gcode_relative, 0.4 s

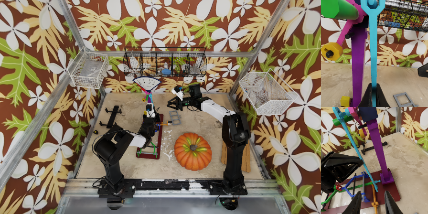R 448 8 206, 11 93 -34, 94 -20 -27, 35. L 426 113 194, 100 -8 0, -7 -99 13, 6. Camera -118 66 881, 63 0 -78, 0 -100 0

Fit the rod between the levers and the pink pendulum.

T1 G91 G1 X0.0 Y0.0 Z0.0 A0.0 B0.0 C0.0 S35.4
T2 G91 G1 X4.6 Y-0.2 Z0.0 A0.0 B0.0 C0.0 S0.0
